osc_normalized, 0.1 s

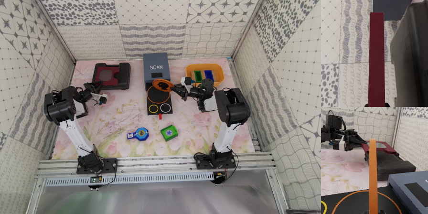R 366 -101 172, 30 95 0, 95 -29 13, 6. L 451 315 118, 76 -65 -4, -2 4 -100, 13. Camera -187 -10 941, 49 -2 -87, -4 -100 0

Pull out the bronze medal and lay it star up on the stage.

[0.000, 0.000, 0.000, -0.078, -0.250, -0.001, 1.00, -0.003, -0.003, -0.029, -0.002, 0.010, -0.006, 1.00]
